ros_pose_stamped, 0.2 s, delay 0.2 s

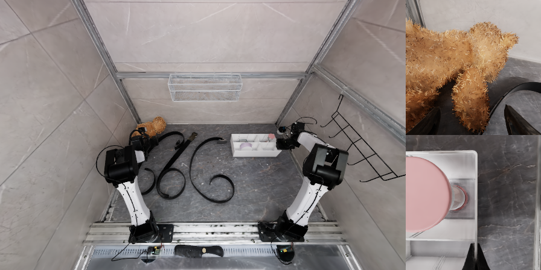R 470 -454 60, 39 3 -92, 0 -100 -3, 2. L 548 429 62, 91 -1 -40, 7 -98 19, 75. Camera -50 66 798, 65 -1 -76, -1 -100 0
right_pose: {position: {x: 0.4701, y: -0.4535, z: 0.0603}, orientation: {x: -0.980, y: 0.005, z: -0.200, w: 0.015}}
right_gripper: {position: 0.0019}
left_pose: {position: {x: 0.5478, y: 0.4286, z: 0.0622}, orientation: {x: 0.834, y: 0.083, z: 0.543, w: 0.060}}
left_gripper: {position: 0.0749}

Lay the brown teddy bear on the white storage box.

right_pose: {position: {x: 0.4710, y: -0.4516, z: 0.0612}, orientation: {x: -0.979, y: 0.004, z: -0.202, w: 0.018}}
right_gripper: {position: 0.0000}
left_pose: {position: {x: 0.5696, y: 0.4226, z: 0.0439}, orientation: {x: 0.843, y: 0.081, z: 0.529, w: 0.058}}
left_gripper: {position: 0.0744}
